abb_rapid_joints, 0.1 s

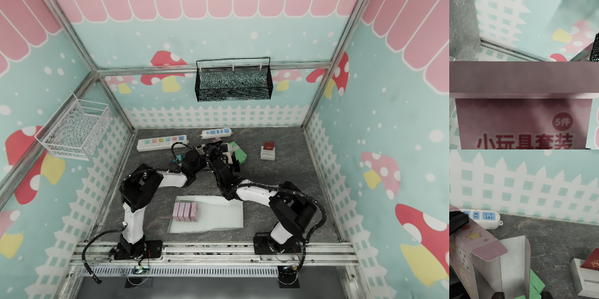R joints 46 88 45 20 56 5, 368 -122 191, 95 -21 -22, -15 -96 24, 23. L joints -39 120 61 57 12 -108, 424 -78 165, 64 -77 -2, 25 19 95, 65. Camera -152 -93 922, 60 0 -80, -3 -100 -2
T_ROB_R: MoveAbsJ [46.3,87.9,45.2,19.9,56.1,5.4], vmax, fine, tool0;
T_ROB_R: g_MoveTo 23.3;
T_ROB_L: MoveAbsJ [-39.2,119.6,61.4,57.3,11.9,-108.3], vmax, fine, tool0;
T_ROB_L: g_MoveTo 64.7;

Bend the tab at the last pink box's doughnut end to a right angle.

T_ROB_R: MoveAbsJ [43.7,79.3,39.5,19.0,43.2,3.5], vmax, fine, tool0;
T_ROB_R: g_MoveTo 24.0;
T_ROB_L: MoveAbsJ [-38.9,119.8,61.7,57.5,12.3,-108.3], vmax, fine, tool0;
T_ROB_L: g_MoveTo 60.3;
